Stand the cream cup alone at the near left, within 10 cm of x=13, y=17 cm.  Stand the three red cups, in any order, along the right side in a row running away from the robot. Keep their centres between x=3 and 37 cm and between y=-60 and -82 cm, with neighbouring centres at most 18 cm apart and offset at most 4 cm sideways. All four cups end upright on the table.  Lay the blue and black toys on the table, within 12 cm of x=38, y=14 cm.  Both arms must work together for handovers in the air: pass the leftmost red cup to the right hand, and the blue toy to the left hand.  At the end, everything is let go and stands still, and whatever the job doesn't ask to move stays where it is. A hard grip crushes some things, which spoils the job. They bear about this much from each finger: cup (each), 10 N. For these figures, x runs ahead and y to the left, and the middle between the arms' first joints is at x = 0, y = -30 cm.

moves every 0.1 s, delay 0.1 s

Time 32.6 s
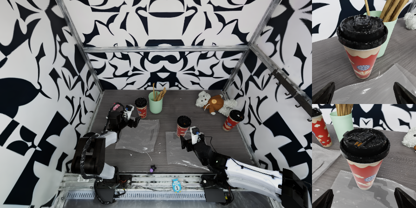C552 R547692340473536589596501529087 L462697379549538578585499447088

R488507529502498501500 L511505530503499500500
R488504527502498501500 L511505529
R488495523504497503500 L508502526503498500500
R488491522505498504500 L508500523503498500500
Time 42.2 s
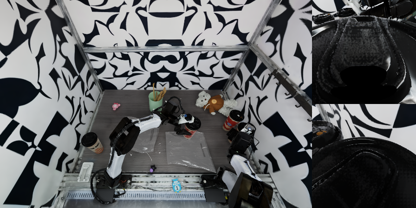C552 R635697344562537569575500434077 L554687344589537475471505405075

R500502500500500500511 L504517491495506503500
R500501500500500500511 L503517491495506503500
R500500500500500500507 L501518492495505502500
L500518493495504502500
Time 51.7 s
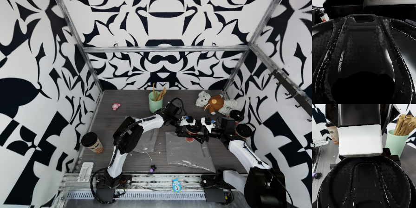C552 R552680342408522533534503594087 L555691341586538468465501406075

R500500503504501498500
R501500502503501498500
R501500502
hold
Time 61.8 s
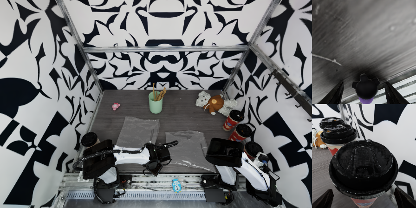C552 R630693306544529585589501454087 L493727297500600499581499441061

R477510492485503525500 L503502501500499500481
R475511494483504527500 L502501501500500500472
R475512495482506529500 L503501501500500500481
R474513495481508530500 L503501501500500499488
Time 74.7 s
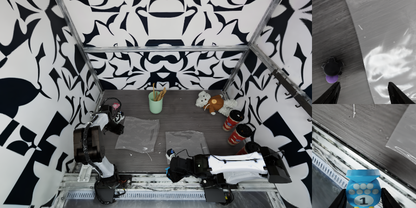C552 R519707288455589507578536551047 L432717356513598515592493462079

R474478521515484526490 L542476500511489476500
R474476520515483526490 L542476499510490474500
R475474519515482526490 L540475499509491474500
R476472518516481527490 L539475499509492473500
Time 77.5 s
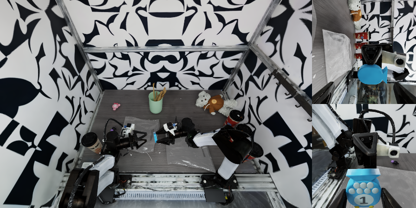C552 R498683329402504480480505598047 L485687331595507530507400499088

R502495500503496504490 L506486490502505495500
R502494501503496504490 L506484491503504495500
R502495502503496504490 L506484490503504495500
R502496501503496504490 L505486491503504496500
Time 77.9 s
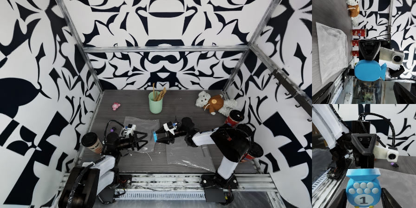C552 R498682330402502478478501598047 L486685329596504527503400503088

R503498499502496503490 L503487494504503497500
R503498498501497502490 L502488496505502498500
R503498498501497502490 L502489496506502498500
R503498499501498502490 L502489496506502498500
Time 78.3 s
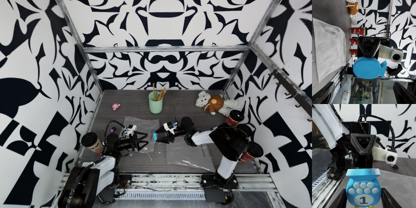C552 R498682330403501476476500597047 L486684328597502526501400505088

R503499499 L502489496506502498500
R502499499 L502492496504502499500
L502495497503501499500
L501497498
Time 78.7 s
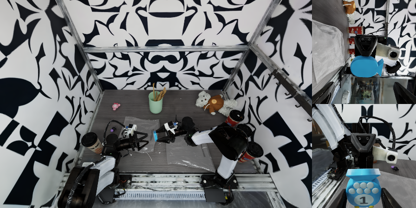C552 R498681330403500475475498597047 L487682327597500525500400501088

R500502500
R500502500
R500502500
hold
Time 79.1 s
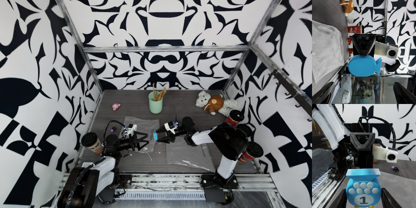C552 R498681330403499475475498597047 L487681327597499524499400499088

R500502500
R500502500
hold
R500502500
R500502500
R500502500
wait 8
L503499505501498500500
L506498509502496500500
L512497509502498500500
L515494509503499500500
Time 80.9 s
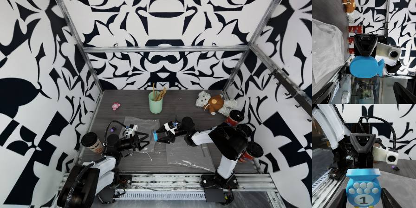C552 R498682330403500475475499597047 L489683327597500524500400502088

L516491509504499499500
L515488510506499499500
L512487510507498499500
L510486510507498498500
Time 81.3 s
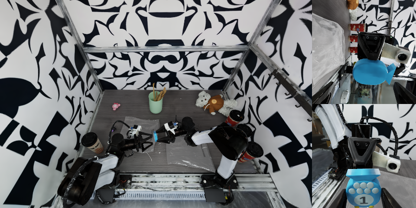C552 R498682330403500475475499597047 L494685327597502522501400506088

L509486510507498498500
L509486510507499498500
L509485509507499498500
L510485508507499498500
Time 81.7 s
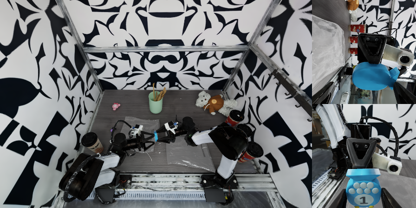C552 R499682331403500475475499597047 L496685328597503523501400505088

R499499498 L510485507507500498500
R498499497 L511485506506501498500
R497499496 L510484505506501498500
R495498495 L508484504507502498500
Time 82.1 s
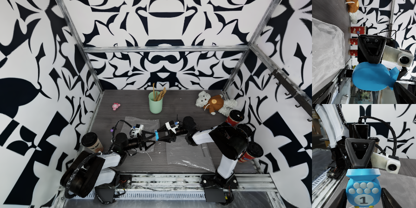C552 R500682332403500476476499597047 L497686329597503525501400505088

R495498494 L508484503506502498500
R494498494 L507484503507502498500
R494498494 L507484503506502498500
R494498494 L507484503506502498500
R494498494 L507484503506502498500
R494498494 L507484503506502498500
R494498494 L505484502506503498500
R494498494 L502485500506503498500
R494498494 L499485500506503498500
R494498494 L497485499506503498500
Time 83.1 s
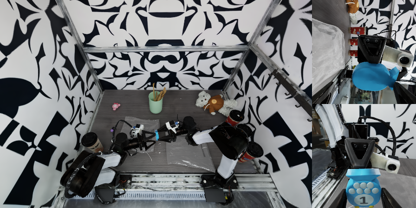C552 R500682332403500477477499597047 L497686329597503526501400505088

R495498494 L495485498506503498500
R496498496 L494486498506502498500
R499498500 L493489498505502499500
R502498505 L493492498504502499500
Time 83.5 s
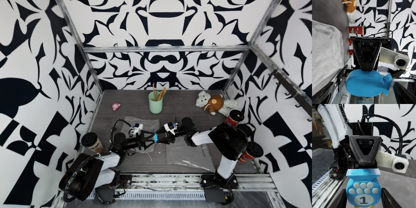C552 R498682329403500474474499596047 L496683329597501525500400502088

R502498506 L494495497503502500500
R501498504 L495496497
R501498503 L496496497
R501498503 L498497497
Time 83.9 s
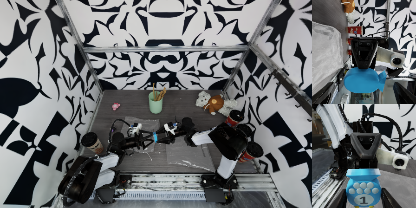C552 R498682329403500474474499597047 L494682329597500524500400501088

R501498503 L499498497
R500498502 L499498498
L499498498
L499498499
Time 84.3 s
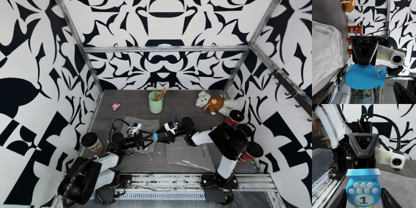C552 R498682330403500475475499597047 L494682329597500524500400501088

L499498499
hold
hold
hold
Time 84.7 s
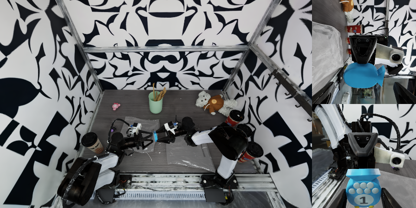C552 R498682330403500475475499597047 L493681328597500523500400499088

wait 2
L502499501
L504498502
L506497502
L507496503
L508495505
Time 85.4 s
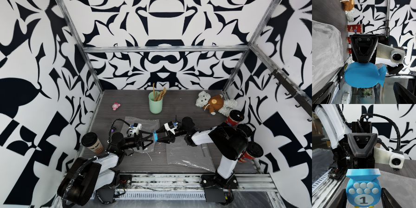C552 R498682330403500475475499597047 L494682328598500522500400500088

L508494507
L509494508
L509494509
L509494510502498499500
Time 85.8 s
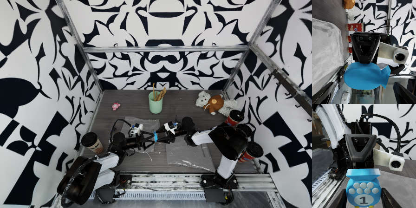C552 R498682330403500475475499597047 L496683327598501521501400501088

L508493510502498499500
L509492510503498498500
L509491509504498498500
L507491508504498498500
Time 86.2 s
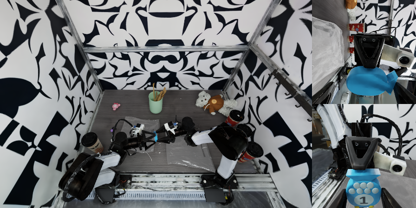C552 R498682330403500475475499597047 L498684328598502521502400503088

L505489508504498498500
L504488508505498498500
L504489507504498498500
L503489506504499498500
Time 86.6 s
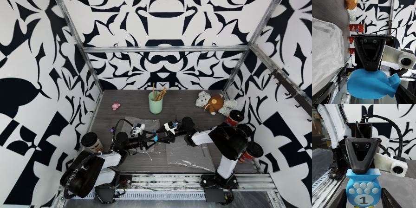C552 R498682330403500475475499597047 L499684329597502522501400503088

L503490506504499498500
L503491505503499498500
L502495503
L501498501
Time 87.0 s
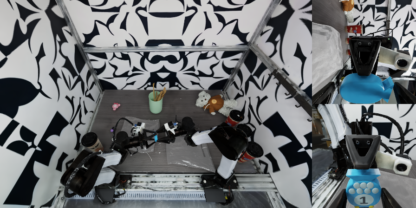C552 R498682330403500475475499597047 L499682330597500523500400499088

hold
hold
hold
hold
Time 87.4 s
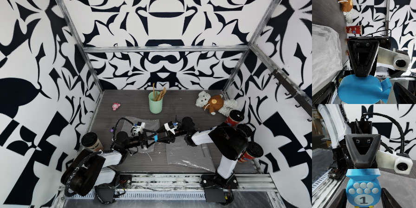C552 R498682330403500475475499597047 L499682330597499523499400499088

L500500500500500500467
R501500500 L501500500501500500467
L501500500501500500482
L501499500501500500490
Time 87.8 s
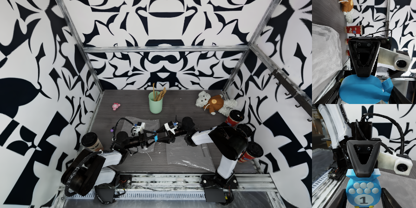C552 R498681330403500475475499597047 L499682330597499523499400500065

L500499500501500500490
L500499500501500500490
R500500500500500500524
R501500500500500500524
